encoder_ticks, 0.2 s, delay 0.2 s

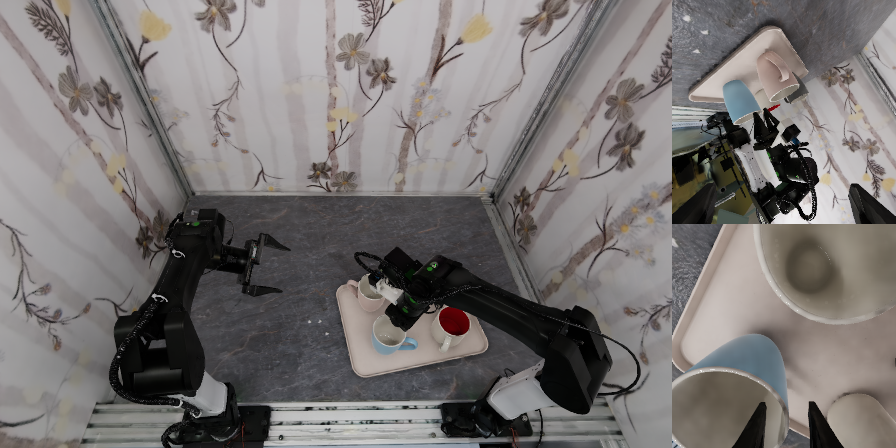R joints 42 86 66 -62 0 -3, 210 -112 113, 9 9 -99, 70 -71 0, 30. L joints 5 89 75 -73 63 -61, 284 181 229, 8 -88 -47, 87 -17 46, 93. Camera -130 70 900, 63 -3 -77, -2 -100 2
2527,3029,2796,1345,2046,2016,30,2108,3061,2899,1213,2767,1353,93

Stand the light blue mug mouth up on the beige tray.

2526,3017,2968,1158,2045,2014,30,2108,3061,2899,1213,2766,1353,94
